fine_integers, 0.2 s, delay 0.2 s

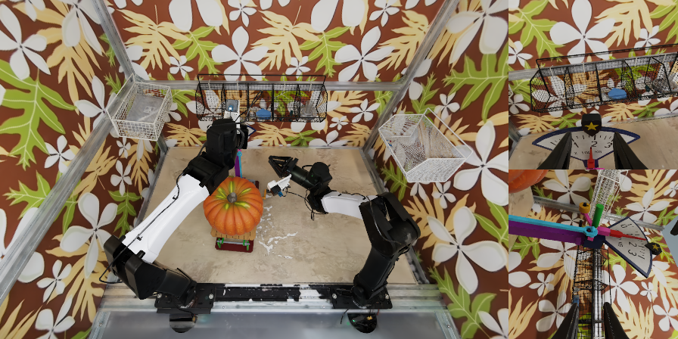R 418 -3 273, 55 82 12, -23 1 97, 23. L 423 129 447, 99 -8 -13, -9 -99 -9, 39. Camera -118 66 881, 63 0 -78, 0 -100 0
41763,-318,27336,3433,17323,18453,2346,42284,12877,44684,-23504,1965,-20696,3916

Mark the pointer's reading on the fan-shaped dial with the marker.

41191,-588,28837,2856,17028,18719,2314,38917,13250,45099,-23682,1981,-20316,4020
